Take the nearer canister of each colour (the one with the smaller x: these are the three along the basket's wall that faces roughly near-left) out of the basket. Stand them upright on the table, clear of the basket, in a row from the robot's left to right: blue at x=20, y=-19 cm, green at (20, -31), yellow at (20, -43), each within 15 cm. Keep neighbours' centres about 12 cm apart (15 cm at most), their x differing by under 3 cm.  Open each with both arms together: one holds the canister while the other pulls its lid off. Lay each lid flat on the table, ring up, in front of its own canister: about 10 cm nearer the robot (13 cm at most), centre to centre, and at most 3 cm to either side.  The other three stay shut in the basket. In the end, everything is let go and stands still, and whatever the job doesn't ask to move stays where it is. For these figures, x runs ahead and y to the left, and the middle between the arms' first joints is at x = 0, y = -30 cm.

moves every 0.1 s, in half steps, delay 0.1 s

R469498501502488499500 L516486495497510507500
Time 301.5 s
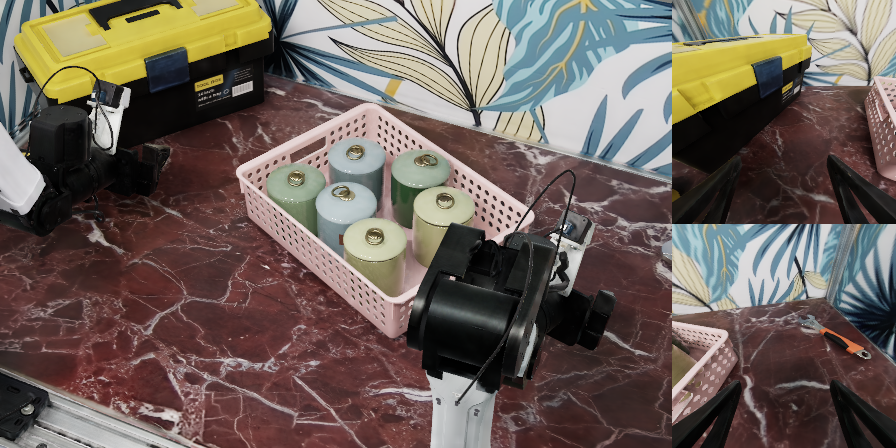C543 R570744488554537576581503441089 L430744556537530588592502460090

R438496504503478498500 L529472490493518512500
R431490504506474498500 L536462489494522513500
R418474513511468495500 L550444489494530516500
R414466515516466495500 L559450481489536524500
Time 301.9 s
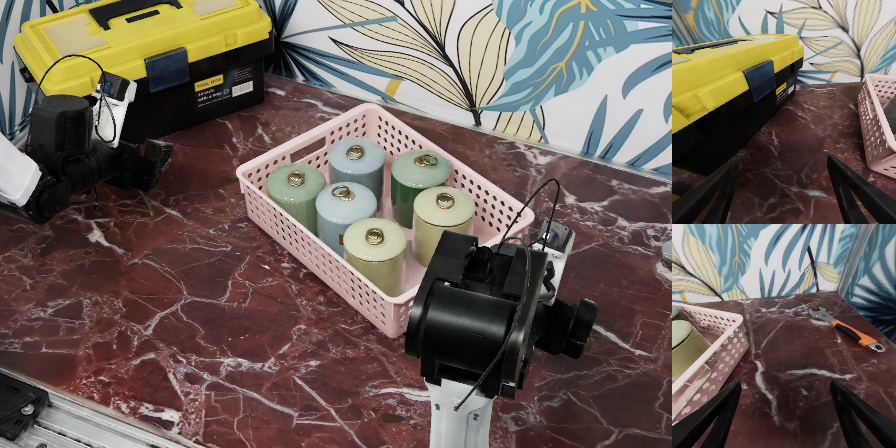C543 R563747487547539579586503448089 L432740555541533585589505455090

R431470514514472493500 L549468480488530522500
R427472512513470494500 L547476477486530523500
R422470513514468493500 L543486474485530524500
R415468513516466495500 L546480475486532523500
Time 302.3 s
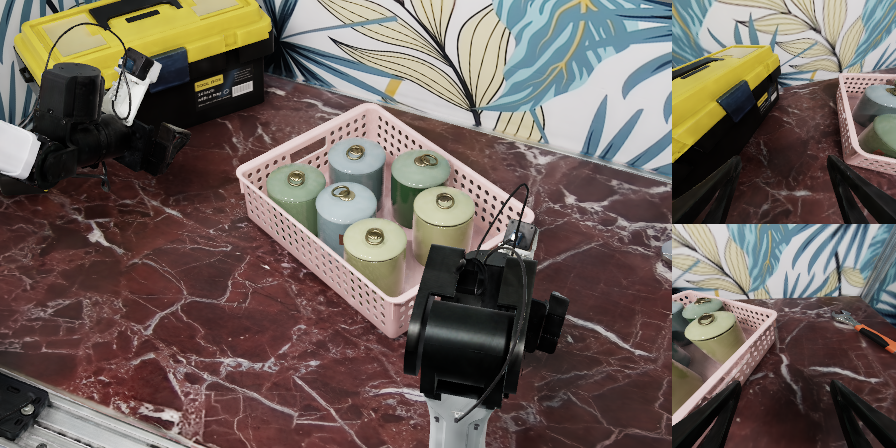C543 R552746487535536586592504461089 L440734553550541576581510442090

R411468513516464495500 L554476472490534521500
R408468512516464495500 L557480470490534521500
R407468511516464495500 L559490469490534521500
R398470512516460495500 L561496472488532522500
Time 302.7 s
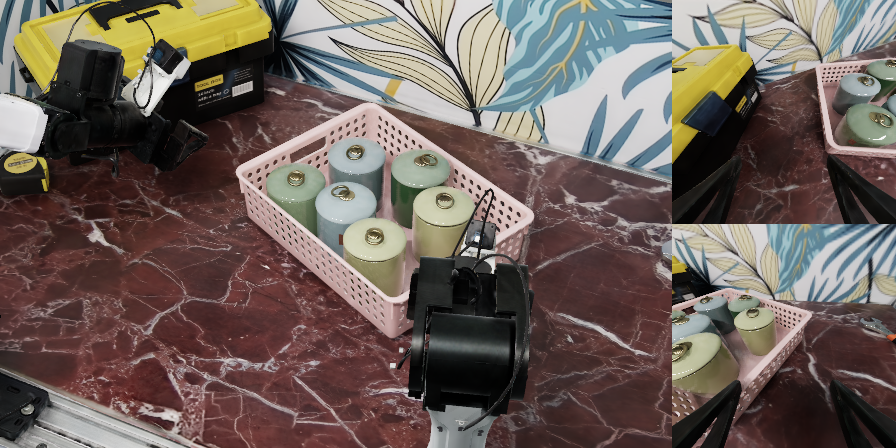C543 R539745489520533592598503478089 L448731550557550565569514429090

R404470510517462496500 L561508472486532523500
R406470509517464496500 L561512472486532523500
R403476509515464497500 L558512472488532522500
R402484507512464497500 L558508472487532520500
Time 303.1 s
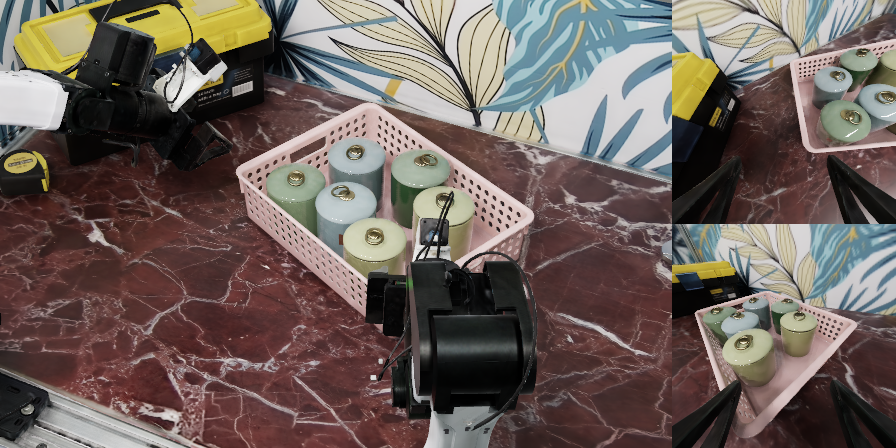C543 R521742490499528596600503500089 L459731546560561552554517417090

R403488506511466498500 L558506472487532520500
R405486507511466498500 L560506471487534520500
R404482510513466498500 L559506469488534522500
R402478514513466498500 L557510467488534522500
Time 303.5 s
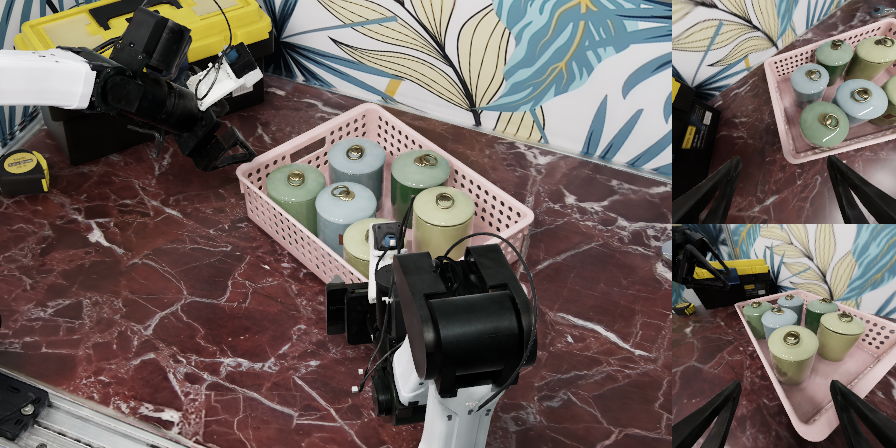C543 R507743490482527595598502518089 L469731543561569539539517409090

R427480512512474500500 L537508473491524515500
R424486509508474502500 L539508472489526517500
R419490508508474502500 L545508470489528519500
R412492508507472503500 L556504476489530519500
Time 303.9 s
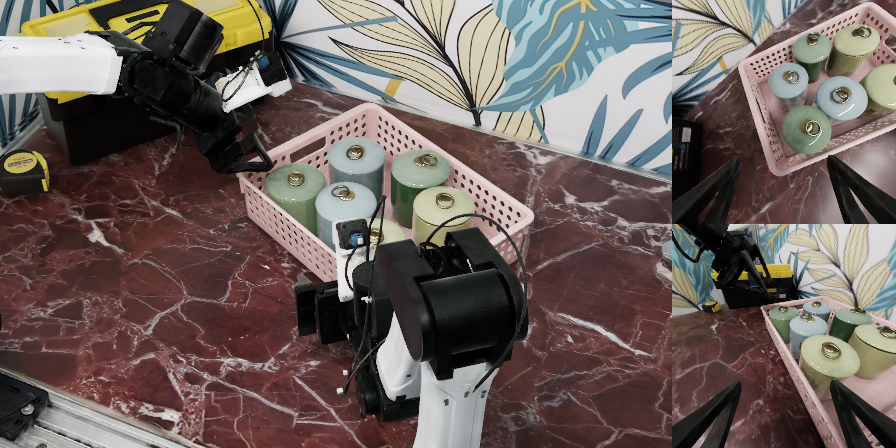C543 R496743491470523592595500531089 L476732540559575529526516405090

R406498506504470502500 L565510465485536521500
R408502505502470503500 L568516458481540526500
R431492507505478504500 L546516465485532521500
R441486508507482503500 L543524460484532523500
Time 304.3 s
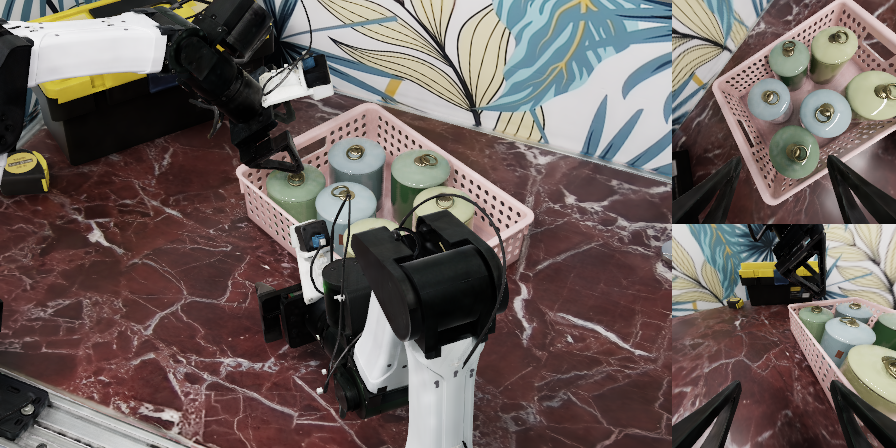C543 R483745491457525587590501544089 L489732537556581516508513401090

R452484507509484503500 L534528456483532525500
R454486506508486502500 L539522465485530521500
R463486505507488503500 L535526463485528521500
R470482505507490503500 L523526461484526520500
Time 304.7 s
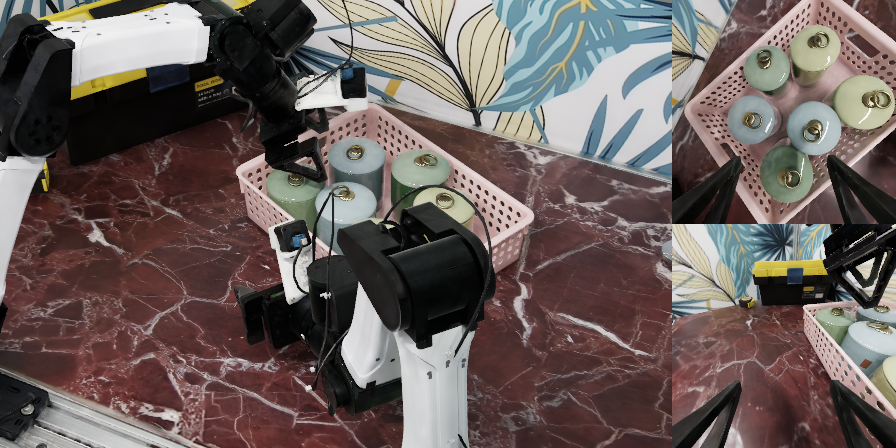C543 R478746492452525584587501549089 L496735534549587505494509401090

R476482506507492503500 L520522468485522517500
R477486505507494503500 L515520471487520516500
R479490504506494501500 L509520473488518515500
R481490503506494501500 L506516472489514512500
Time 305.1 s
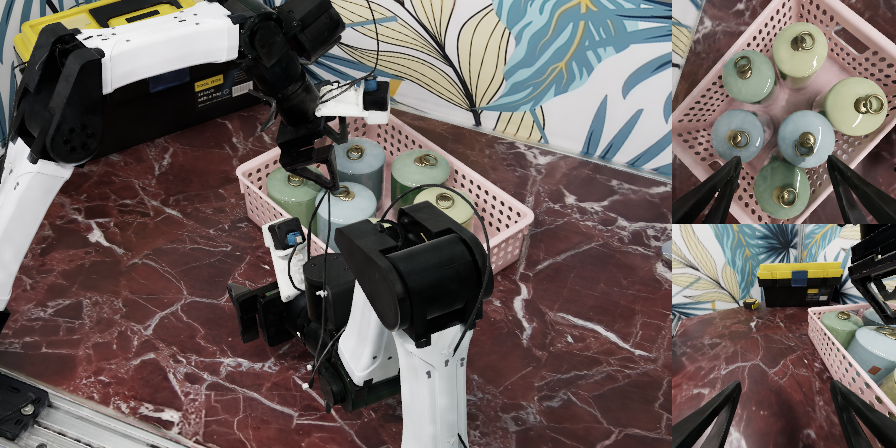C543 R476745492450524583586502551089 L500737533545589499486506401090

R483486506507496503500 L504516473488514510500
R484484505508496502500 L505516475488512510500
R484484505508496502500 L510516479489512509500
R486482504508496502500 L506516477489512509500
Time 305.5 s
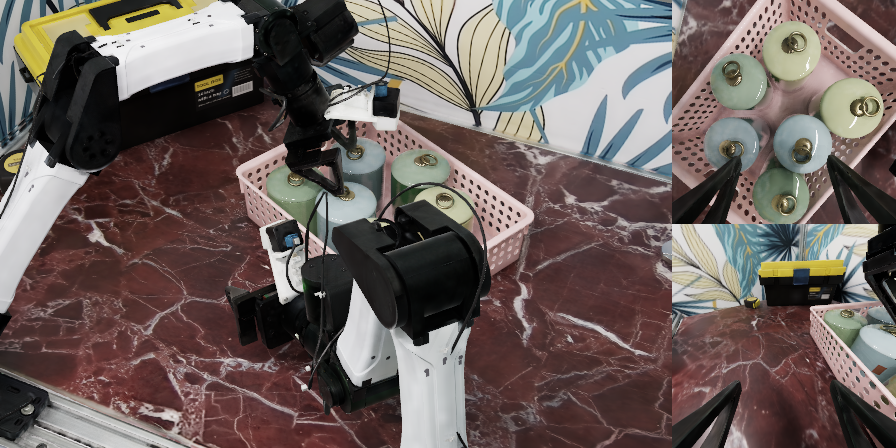C543 R476746492450524583586502552089 L502738531542591495481504402090

R486484504507496503500 L502514477491510508500
R489486505506498501500 L496512479490506507500
R492492503 L495508482492504505500
R497496502 L497508485492504503500
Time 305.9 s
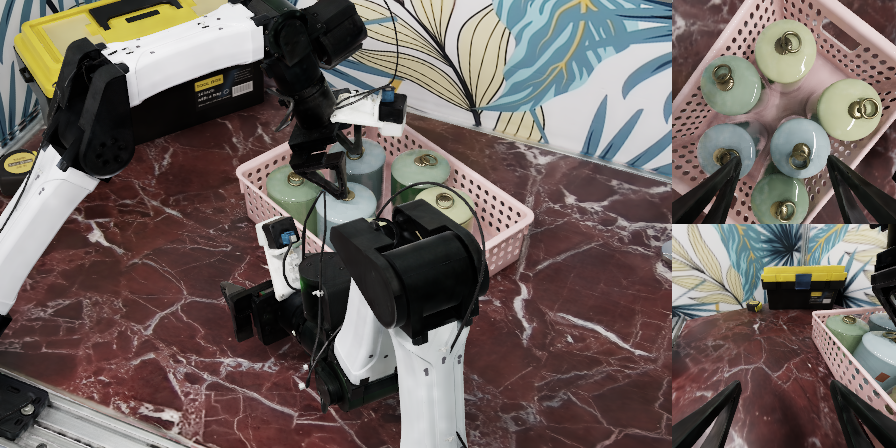C543 R474744492448522583585501553089 L503739530539592493478502403090

L498506487492504503500
L500508488494504502500
L500506493
L498504494
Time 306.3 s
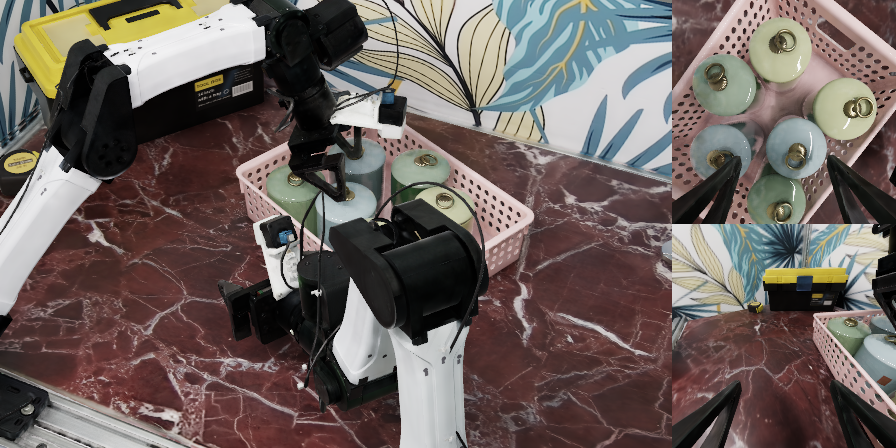C543 R474743492448521583585501553089 L502739529538592490477499403090

hold
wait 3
L501502497
L500504493
L501506487
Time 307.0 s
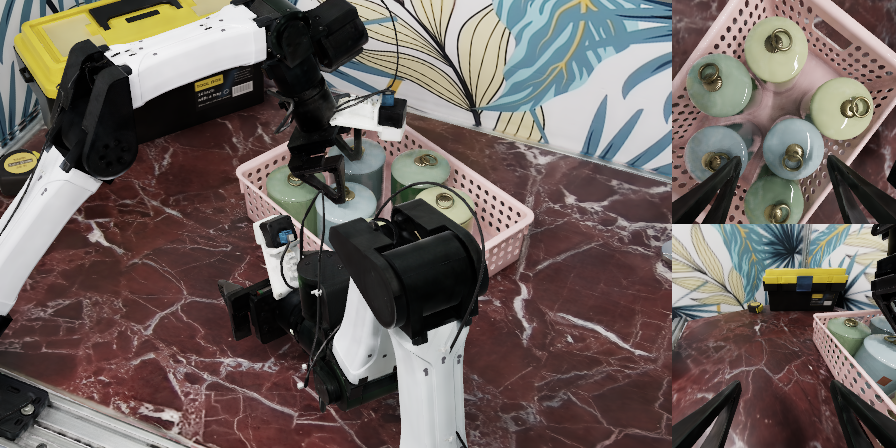C543 R474743492448521583585501553089 L502740528537592488476498403090

L501500487
L505492490
L507484496506496494500
L504490499507496493500
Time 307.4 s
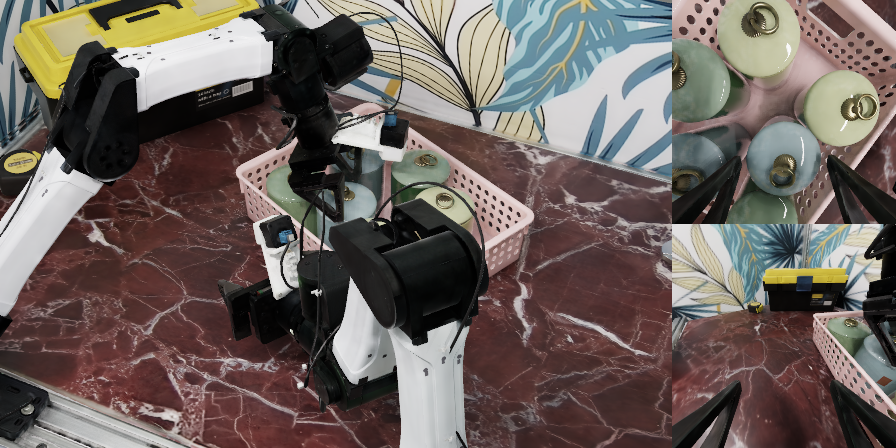C543 R474743492448521583585501553089 L502746525534593485474494404090

L505494504508496490500
L504498507508496490500
L507496510508494490500
L507494510508494490500
